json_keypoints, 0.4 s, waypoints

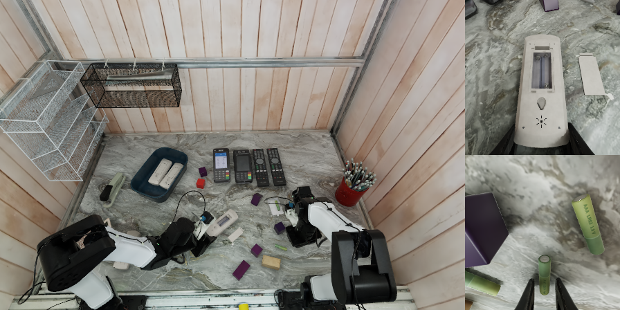R 187 -300 14, -3 -1 -100, 26 -97 0, 22. L 228 17 13, 50 -60 -63, -77 -64 0, 48. Camera -138 -68 891, 64 -1 -77, -2 -100 -1
{"right": {"points": [190.9, -298.7, 133.7, 181.6, -279.3, 13.8, 192.5, -320.1, 13.8]}, "left": {"points": [168.2, 89.1, 88.7, 201.8, -4.6, 13.5, 254.2, 39.4, 13.2]}}

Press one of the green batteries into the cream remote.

{"right": {"points": [193.1, -298.1, 133.9, 184.2, -278.2, 14.0, 194.4, -318.7, 13.8]}, "left": {"points": [168.1, 90.3, 88.1, 203.6, -1.9, 13.4, 251.1, 37.3, 13.0]}}
